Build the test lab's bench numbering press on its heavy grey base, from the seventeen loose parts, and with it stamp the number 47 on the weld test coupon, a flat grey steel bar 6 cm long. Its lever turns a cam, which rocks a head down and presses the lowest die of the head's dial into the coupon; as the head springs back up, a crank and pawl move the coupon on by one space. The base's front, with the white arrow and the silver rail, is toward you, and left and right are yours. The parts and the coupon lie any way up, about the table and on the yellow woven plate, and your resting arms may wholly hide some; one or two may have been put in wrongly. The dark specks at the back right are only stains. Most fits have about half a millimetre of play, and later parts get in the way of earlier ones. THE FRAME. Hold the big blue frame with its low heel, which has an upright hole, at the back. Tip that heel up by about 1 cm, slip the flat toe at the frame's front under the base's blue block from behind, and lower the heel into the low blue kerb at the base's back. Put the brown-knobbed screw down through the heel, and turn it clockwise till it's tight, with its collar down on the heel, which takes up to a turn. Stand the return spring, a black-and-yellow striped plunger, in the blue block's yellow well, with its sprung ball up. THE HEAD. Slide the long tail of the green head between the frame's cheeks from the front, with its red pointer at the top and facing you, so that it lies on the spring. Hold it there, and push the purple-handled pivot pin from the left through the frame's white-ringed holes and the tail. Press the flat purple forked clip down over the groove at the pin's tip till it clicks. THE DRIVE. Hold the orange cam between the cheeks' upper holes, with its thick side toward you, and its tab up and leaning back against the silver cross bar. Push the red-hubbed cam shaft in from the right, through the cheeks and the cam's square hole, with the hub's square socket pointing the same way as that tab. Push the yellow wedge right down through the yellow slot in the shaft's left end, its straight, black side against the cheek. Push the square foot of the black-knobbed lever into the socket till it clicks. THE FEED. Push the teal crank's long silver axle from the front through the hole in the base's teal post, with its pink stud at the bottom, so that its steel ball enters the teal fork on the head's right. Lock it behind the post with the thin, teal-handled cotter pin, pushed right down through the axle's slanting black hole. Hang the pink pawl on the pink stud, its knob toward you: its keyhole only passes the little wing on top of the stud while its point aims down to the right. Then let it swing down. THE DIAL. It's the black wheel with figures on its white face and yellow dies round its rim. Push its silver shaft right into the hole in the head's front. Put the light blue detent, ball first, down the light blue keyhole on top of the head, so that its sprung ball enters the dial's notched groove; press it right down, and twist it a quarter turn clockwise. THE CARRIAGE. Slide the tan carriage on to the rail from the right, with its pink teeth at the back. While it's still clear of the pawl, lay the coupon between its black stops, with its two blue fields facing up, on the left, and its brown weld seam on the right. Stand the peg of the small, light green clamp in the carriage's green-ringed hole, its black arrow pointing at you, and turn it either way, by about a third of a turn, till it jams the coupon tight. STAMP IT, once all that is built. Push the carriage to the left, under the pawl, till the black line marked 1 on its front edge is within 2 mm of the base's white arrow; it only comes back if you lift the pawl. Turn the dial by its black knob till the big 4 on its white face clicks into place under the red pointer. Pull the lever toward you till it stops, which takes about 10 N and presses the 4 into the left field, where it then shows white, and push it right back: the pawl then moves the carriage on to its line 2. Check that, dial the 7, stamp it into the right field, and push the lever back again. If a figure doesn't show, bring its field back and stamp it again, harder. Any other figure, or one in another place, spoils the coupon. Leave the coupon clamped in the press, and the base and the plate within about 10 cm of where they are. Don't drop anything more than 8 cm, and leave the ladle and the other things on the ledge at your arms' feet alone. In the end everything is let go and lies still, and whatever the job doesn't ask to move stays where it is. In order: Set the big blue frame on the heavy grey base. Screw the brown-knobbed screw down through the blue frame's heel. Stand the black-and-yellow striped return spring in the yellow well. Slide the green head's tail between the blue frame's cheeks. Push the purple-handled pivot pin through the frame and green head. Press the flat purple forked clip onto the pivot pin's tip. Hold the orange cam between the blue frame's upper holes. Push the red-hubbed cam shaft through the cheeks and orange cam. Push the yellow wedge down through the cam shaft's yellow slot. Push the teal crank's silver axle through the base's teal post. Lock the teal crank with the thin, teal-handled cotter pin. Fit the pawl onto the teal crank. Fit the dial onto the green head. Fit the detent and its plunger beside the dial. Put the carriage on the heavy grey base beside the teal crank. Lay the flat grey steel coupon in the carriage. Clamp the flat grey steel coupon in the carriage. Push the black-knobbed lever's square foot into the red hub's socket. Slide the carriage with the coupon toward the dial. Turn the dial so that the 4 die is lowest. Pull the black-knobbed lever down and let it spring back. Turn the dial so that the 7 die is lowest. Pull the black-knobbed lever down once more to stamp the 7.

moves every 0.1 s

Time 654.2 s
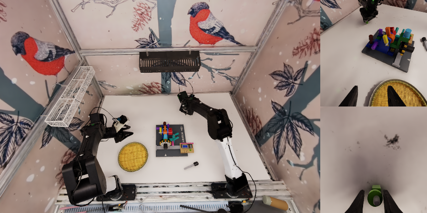C550 R552717417521586547590502456022 L456677351577551539546499411042

R500500500500500499476
R500501498500500499483
R501501498499500499482
R501501498499500499482
R501493498
R501484497
R501476498
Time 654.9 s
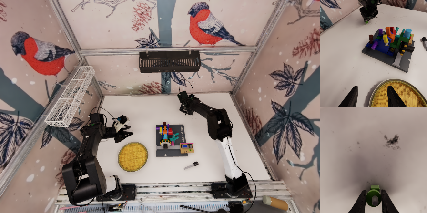C550 R552717417521586547590502456019 L456677351576551539546499411042

R501469499
R501473499
R501479498
R502483498
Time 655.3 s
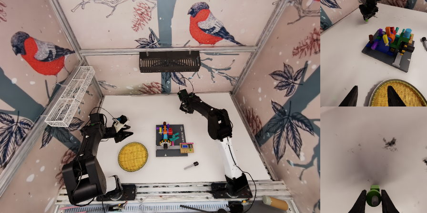C550 R552714416521586546590501456019 L456677351576551539546499411042

R501483500
R501482501
R500482501
R500483501503500501490
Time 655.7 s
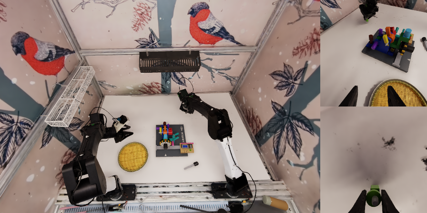C550 R552713416522587545590500456019 L456677351576551539546499411042

R500484502503500501490
R500485502503500501490
R500489501
R500496500
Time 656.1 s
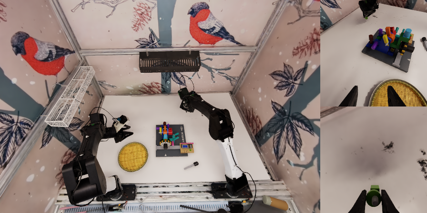C550 R552709417521586547590502456019 L456677351576551539546499411042

hold
R501504499
R501504499
R501504499
R501504499
R500504499
R500504499
R501504499
R501504500
R500503500
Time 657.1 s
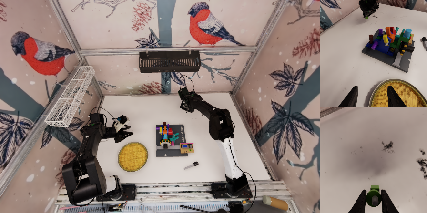C550 R552709416521586547590502456019 L456677351576551539546499411042

hold
hold
R488493500505498502490 L504496496494499498508
R475484499510496505490 L507493493488497497508
R468477498513494507490 L509490492485496496500
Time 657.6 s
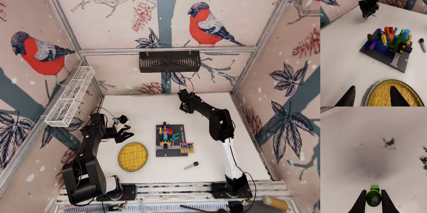C550 R550711414520585548591503458019 L457677350577552537547493412049

R459463499518493510490 L511485492483495496500
R457455502521493512490 L512482492482495496500
R461458502520493512490 L511482492482495496500
R462459500520493512490 L512481492482494495500
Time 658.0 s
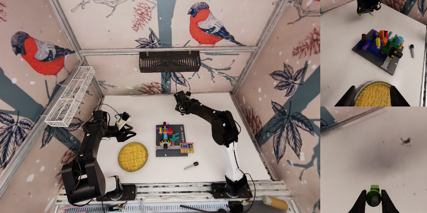C550 R539702412509578562593516467019 L460674348578554531550477416049

R462461497519493513490 L513482492480494495500
R464463495518493513490 L513483492481494495500
R463459493519493514490 L514482493481494495500
R463456490520492515490 L515483493480494495500
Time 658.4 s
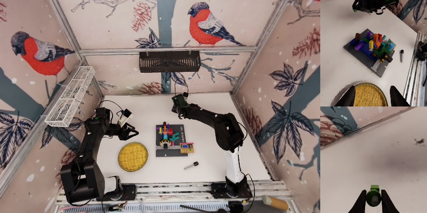C550 R530696407498569572593527476019 L465670346579555525552460424049

R466457490519493515490 L514483494481495496500
R467454487519492516490 L515483495480494496500
R467453485519492517490 L515484496479494495500
R470455483518492516490 L515485496480494495500
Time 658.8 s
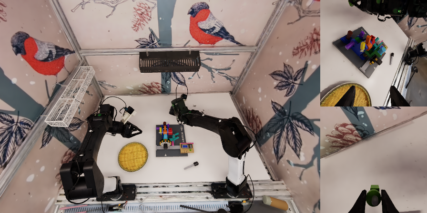C550 R523689401488559580592537486019 L469666345581556519552447433049

R470453480518491517490 L515484497480494495500
R472453478518491518490 L517482497480494495500
R474455477517491518490 L517482498481495495500
R476453475518491519490 L517482499480494494500
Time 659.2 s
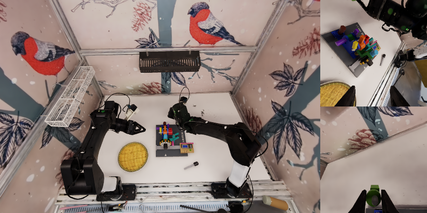C550 R518681393476547585588548498019 L474663344582556512553434447049

R477452472518490519490 L517482499480494494500
R479454471517491519490 L518481498480494493500
R481452469517490520490 L519479499481495493500
R484453467517490520490 L520479499480495492500
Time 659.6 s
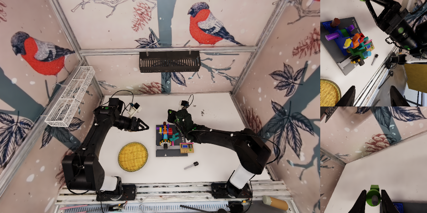C550 R513672382464530588580559513019 L480660344583555506554423465050

R488455467516490520490 L520479500481495492500
R490455465516490520490 L519480500480495491500
R492454463516490521490 L519479501480495491500
R494456462515490520490 L519479501481495491500
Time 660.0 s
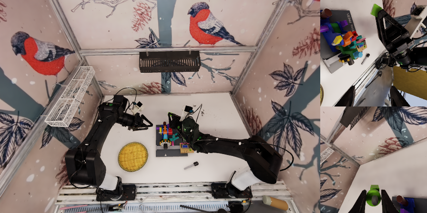C550 R513666372456517588572565524019 L484658344585553501552417480050

R498456461515489521490 L519480501481495491500
R501457460515489521490 L519480502481495491500
R504460459515490521490 L519479504482495491500
R499466471512491517490 L521479507480495491500
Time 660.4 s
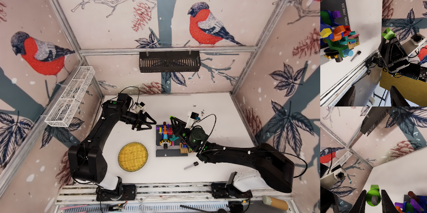C550 R515658359448499585559572537019 L490655345588548495548412502050

R496472484508494513490 L522478508477495490500
R495478493506495509490 L523479510475494489500
R495484495504496507490 L522480510474493488500
R494486495503496506490 L521481510474493488500
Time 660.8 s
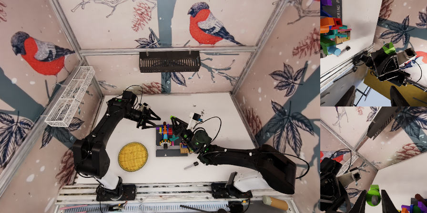C550 R515654358447492585555573541019 L496652348591540491541413526050

R494488495503496505490 L520481512474494488500
R495490495502496504490 L518484514473494488500
R496493497502497503490 L516487514473495489500
R497496498501498502490 L511487510481496491500
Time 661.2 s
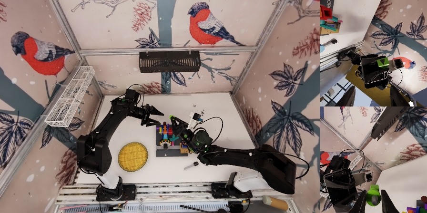C550 R514652357445489583551574544019 L500651351594532490533419548050

R498498499 L509490508482497491500
L507493507483498491500
L507494507483498492500
R500502501 L506494505487499493500
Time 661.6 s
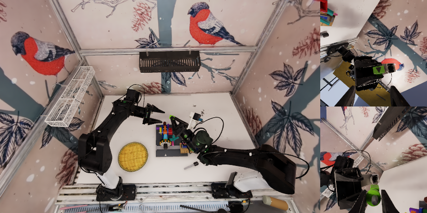C550 R514651356445487582550574545019 L502650355596525490525427563050

L505495505488500493500
L504496506488500493500
L504497506487500493500
L503497505489500494500
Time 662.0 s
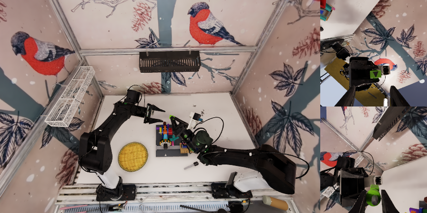C550 R514651356445487582550574545019 L503651356597521490521434572050

L502495503493501495500
L502493501496501495500
L501494500498502496500
L501495498498502496500
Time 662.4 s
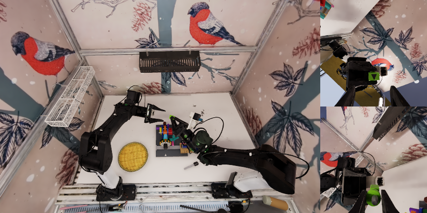C550 R514651356445487582550574545019 L504651357598519491519437575050

L501493498499502496500
L501494498500502497500
L500497498
hold
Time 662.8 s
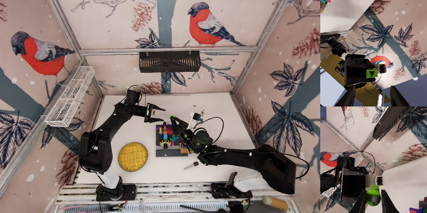C550 R514651356445487582550574545019 L504649357598516489519436575050

hold
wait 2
L506502499500501501500
L512503498500503501500
L517504498499504501500
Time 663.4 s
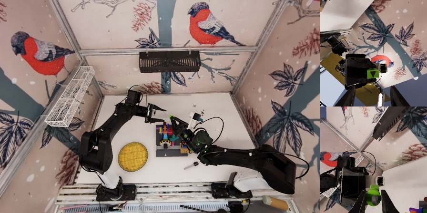C550 R514651356445487582550574545019 L505650356598515487520437575050

L519504499500504501500
L514500502
L512496503502502500500
L510495504503501500500
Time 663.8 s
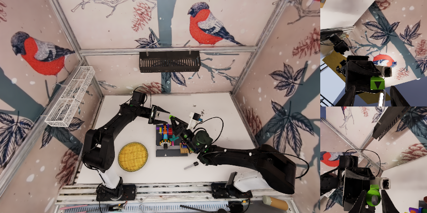C550 R513651356444488582550574545019 L510652355597515482524439575050

L510496504502502500500
L510497503
L511497503502502501500
L511497501
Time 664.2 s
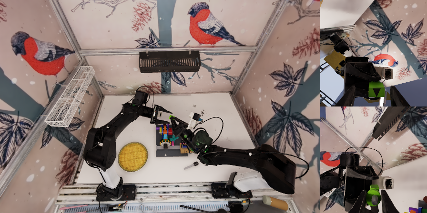C550 R513651356444488582550574545019 L512652354597515479526438574050

L508497503
L504498502
L502498504
L502498505
L502498505
L502498504
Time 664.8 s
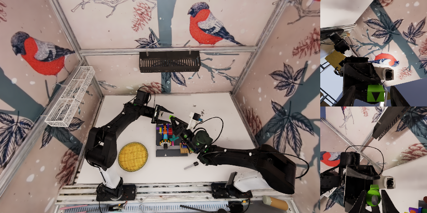C550 R513651356444488582550574545019 L514651354596515478526438574050

L502498504
L502500504
L501500503
L501501502
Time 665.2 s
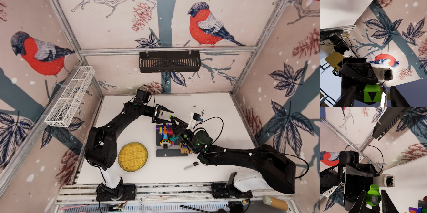C550 R513651356444488582550574545019 L514651355596516479526438574050

hold
hold
hold
L500500500500501499460
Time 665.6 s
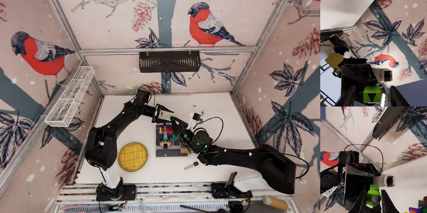C550 R513651356444488582550574545019 L514651355596516479526437573040

L500500500500501499460
L500500500500501499470
L499499500500500499481
L499499500500500499481
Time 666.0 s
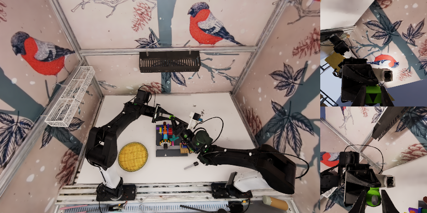C550 R514651356445488583550574544019 L514651355596516479526438574020

L499499500500500499481
hold
hold
hold
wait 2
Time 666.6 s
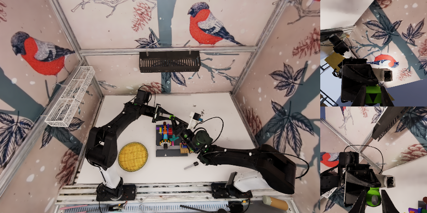C550 R514651357445488583550575544019 L514651355596516479526438574020

L500500498
L500499498
L500499498
R498499499 L499499498
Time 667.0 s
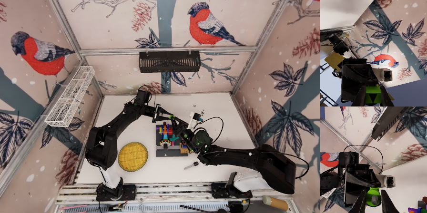C550 R514652357445488583550574544019 L514652355597516479526438574020

R498499499 L499499498
R498499499 L499499498
L500499498
L499499498
hold
L499499498
L500499498
L500499498
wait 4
R500499500500499500514
R500499500500499500512
R500499500500499500510
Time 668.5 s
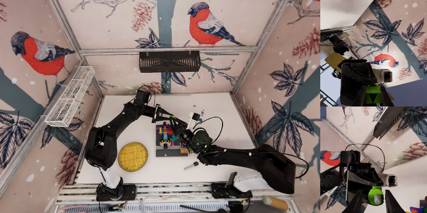C550 R513651356443488582549574545030 L514652355597515479526437574020

R503500502
R504501503
R504501503
R508503496
R511505490499502500500
R515506485
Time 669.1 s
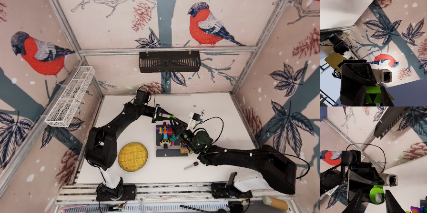C550 R513651355443488581549574546030 L514651355597515479526437574020

R517507484499503500500
R516507487499503499500
R513507492499503499500
R513508494499504498500
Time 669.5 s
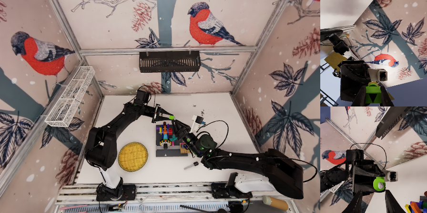C550 R515650351442486581547575547030 L514651355597515479526437574020

R512510494498504498500
R512511492498503498500
R513510492499503498500
R514510493499503498500
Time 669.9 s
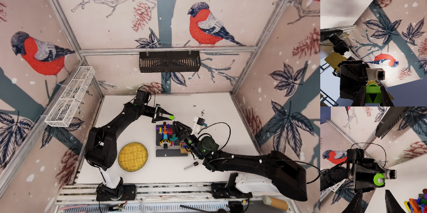C550 R517651348442487581547575546030 L514651355597515479526437574020

R512510495499503498500
R510510497499504498500
R508510499499503498500
R507510499499503497500
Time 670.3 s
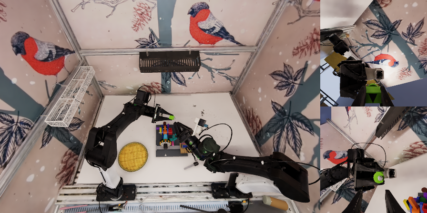C550 R518651347443486581547575546030 L514651355597515479526437574020

R507510500499503497500
R508509500499503498500
R506507500499503498500
R504503500
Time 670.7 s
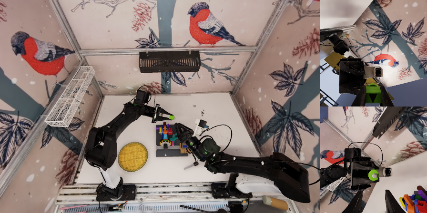C550 R519653347444488582549575544030 L514651355597515479526437574020

R502501500
hold
hold
hold
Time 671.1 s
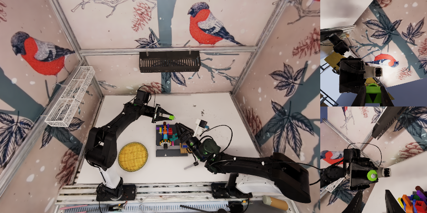C550 R520653347445488583550575544030 L514651355597515479526437574020

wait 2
R503502500502496493500
R506504501503492487500
R510506501504488482500
R509510501504485479500
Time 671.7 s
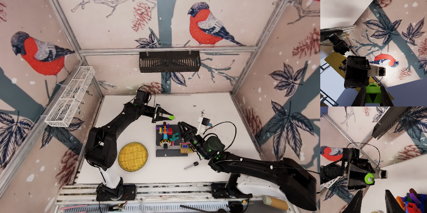C550 R523652348442490581554569547030 L514651355597515479526438574020

R507518498504483476500
R505523496503481475500
R506524494502481475500
R507523494502480475500
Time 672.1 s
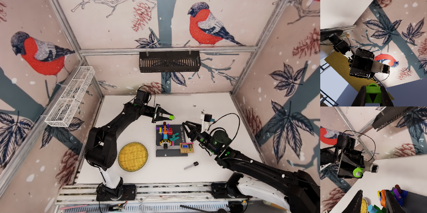C550 R530656350432502573563552557030 L514651355597515479526438574020

R509521494503480476500 L510506497502499508490
R511517494504479477500 L519512493504498515490
R512511494505479478500 L525517491507498520490
R513507494506478478500 L524523493509497523490
